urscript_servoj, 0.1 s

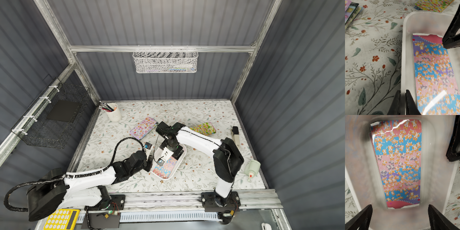R joints 48 101 80 -64 -3 -96, 221 -44 104, 1 11 -99, 58 81 10, 79. L joints -55 70 24 4 -14 -20, 216 68 66, 61 -45 -65, -52 -85 10, 6. Camera -126 -47 876, 64 -1 -77, -2 -100 0
servoj([0.8348, 1.7588, 1.3999, -1.1146, -0.0556, -1.6804]) # right
rq_move(36) # right
servoj([-0.9576, 1.2169, 0.4133, 0.0722, -0.2397, -0.3415]) # left
rq_move(238) # left

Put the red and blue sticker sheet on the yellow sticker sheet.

servoj([0.8846, 1.8219, 1.3315, -1.0650, 0.0083, -1.6356]) # right
rq_move(33) # right
rq_move(255) # left
